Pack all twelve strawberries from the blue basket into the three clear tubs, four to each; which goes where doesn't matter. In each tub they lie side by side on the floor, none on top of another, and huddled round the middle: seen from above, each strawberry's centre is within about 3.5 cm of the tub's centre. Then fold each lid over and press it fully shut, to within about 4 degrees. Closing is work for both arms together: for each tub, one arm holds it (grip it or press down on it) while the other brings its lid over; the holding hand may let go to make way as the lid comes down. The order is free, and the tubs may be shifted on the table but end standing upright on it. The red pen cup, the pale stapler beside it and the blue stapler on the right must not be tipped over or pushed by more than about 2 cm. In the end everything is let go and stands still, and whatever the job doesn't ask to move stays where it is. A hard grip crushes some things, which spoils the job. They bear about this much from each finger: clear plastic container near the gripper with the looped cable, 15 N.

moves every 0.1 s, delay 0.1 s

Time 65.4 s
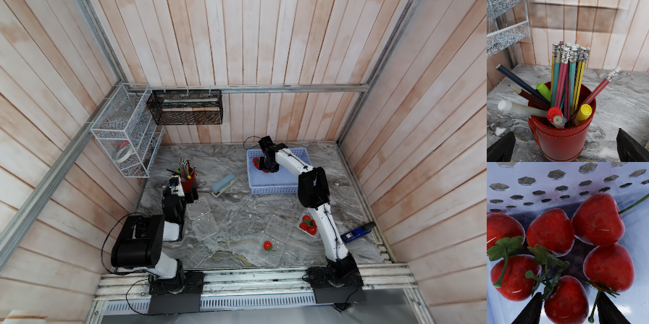C552 R532722414494594533599509491053 L430695374490518598599496511095

R501503500501499500495
R501503500500499500495
R500502499500499500493
R499497501501499500493
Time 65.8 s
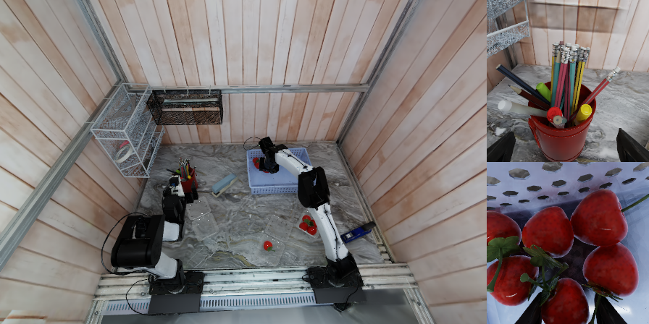C552 R532724414494594532599509491048 L430695374490518598599496511095

R499497501501499500493
R500497501501499500493
R500498500501499500493
R500498500500499500493
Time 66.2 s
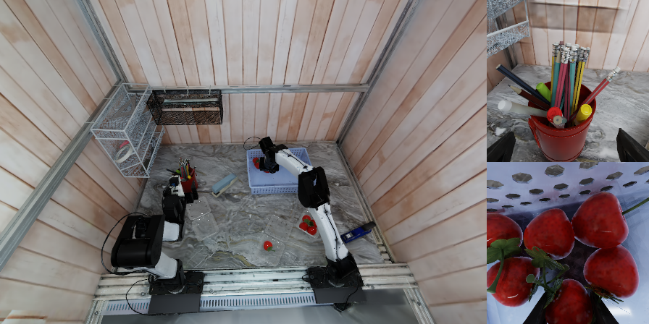C552 R532724414494594533599509492038 L430695374490518598599496511095

R500497499500500500493
R500496499500500500493
R500496500500500500493
R500496499500500500495
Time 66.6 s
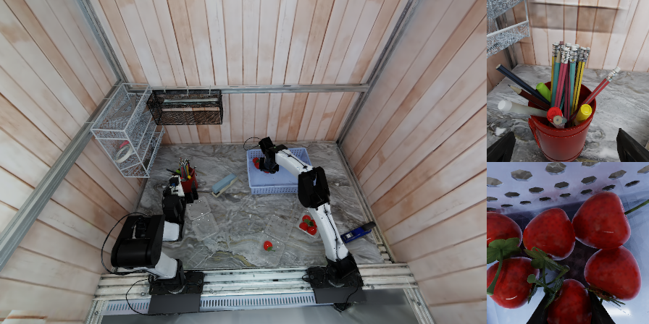C552 R532724414494594533599509492035 L430695374490518598599496511095

R500496499500500500507
R500490499
R501485498
R501467497
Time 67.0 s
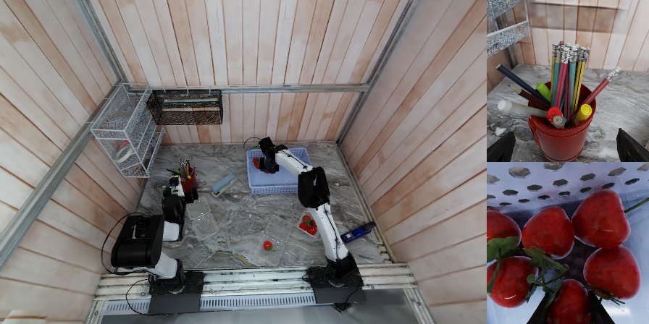C552 R532724414494594533599509492035 L430695374490518598599496511095

R500450495
R499430486
R499417476503499501500
R498424453
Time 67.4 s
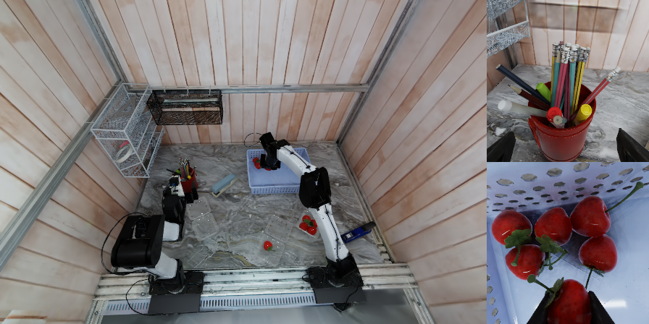C552 R533713412495595532599508492035 L430695374490518598599496511095

R495438436501498500500
R492459420500497499500
R490472419500497499500
R492486423501498500500
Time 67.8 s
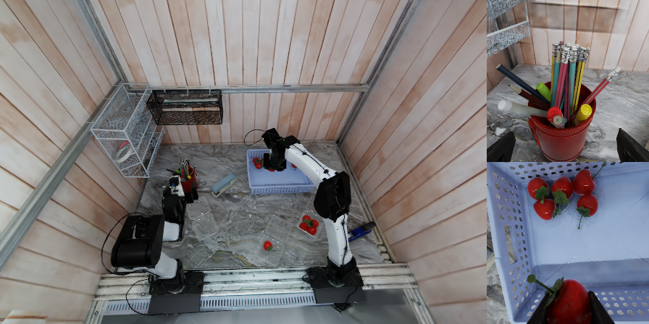C552 R533692391493595531600508497035 L430695374490518598599496511095

R493493427503500501500
R494505428504500501500
R493512429504501502500
R493518431505501502500
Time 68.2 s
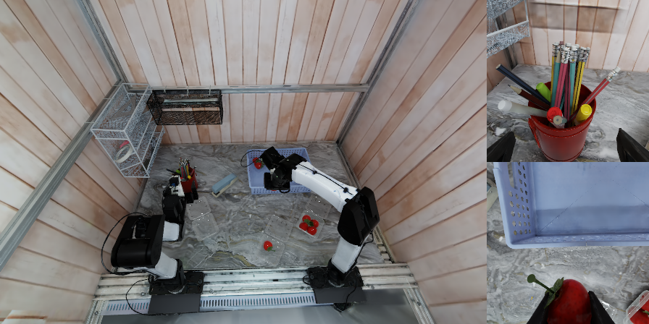C552 R532691362492596528600507503035 L430695374490518598599496511095

R493520432505502502500
R493521433505502503500
R493521433505503503500
R494521435504504503500
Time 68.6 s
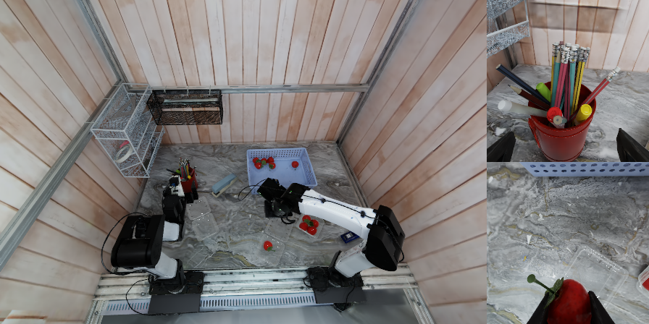C552 R531699336491595528599507509035 L430695374490518598599496511095

R495520438504504503500
R497518446504505502500
R498516453504506502500
R499513465504507502500
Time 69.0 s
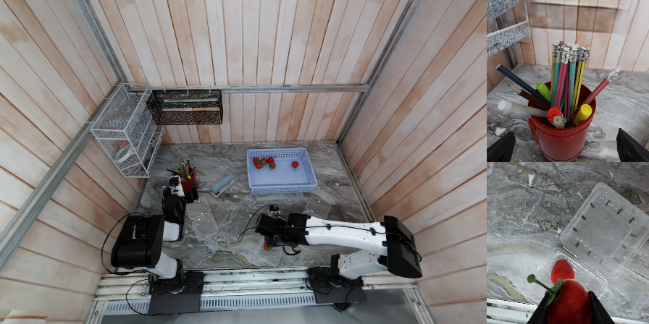C552 R530705315489595528599507515035 L430695374490518598599496511095

R500511473503508502500
R501508483503508502500
R501506488503506502500
R502504495504505501500
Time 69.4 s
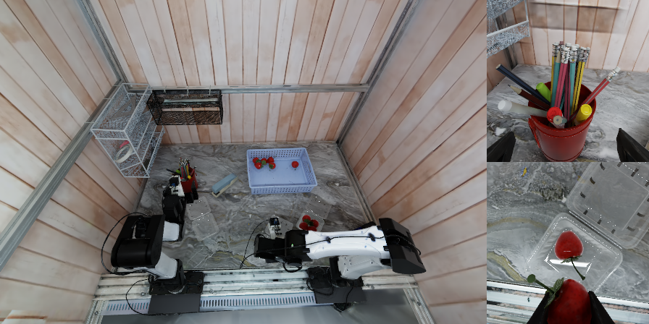C552 R529708302488595528599509513035 L430695374490518598599496511095

R502503500504504500500
R502502503504504500500
R502502504503503500500
R502502503503503500500
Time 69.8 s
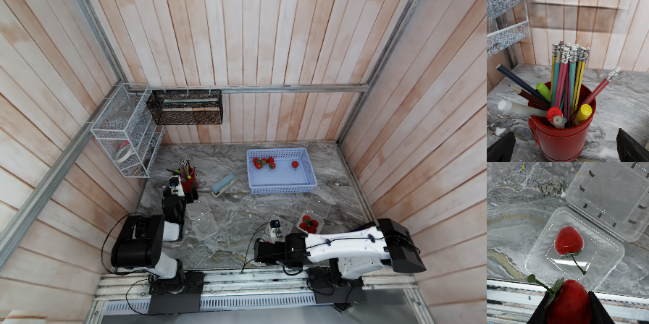C552 R529709301488595529599510511035 L430695374490518598599496511095

R502502503503502500500
R502502502503502499500
R502501502
hold
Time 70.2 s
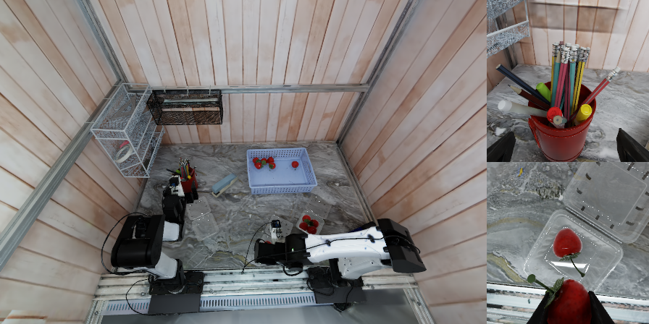C552 R529709302488594531599510509035 L430695374490518598599496511095

hold
hold
hold
hold
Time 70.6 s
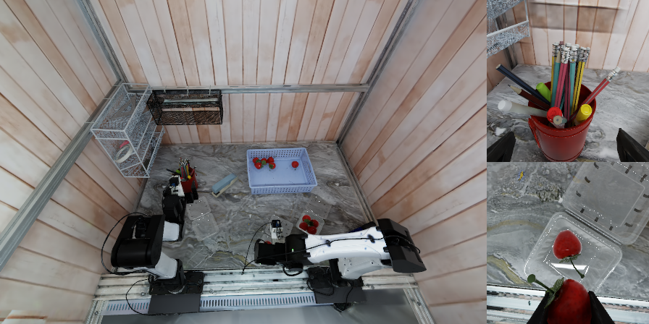C552 R529709302488594532599510509035 L430695374490518598599496511095

R501507499
R501512500
R501520500
R498524501
R496520501
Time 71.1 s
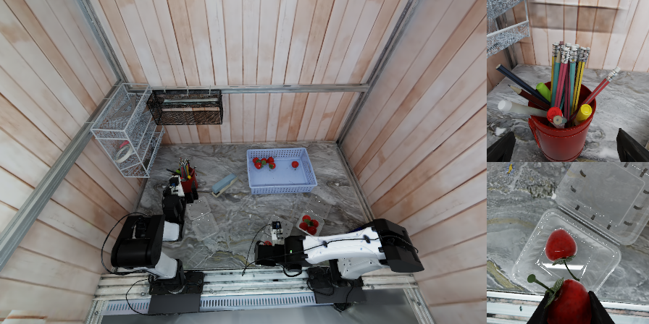C552 R531712302490594532599507509035 L430695374490518598599496511095

R494514501500500503500
R492506502500500504500
R493502502500500503500
R495500501
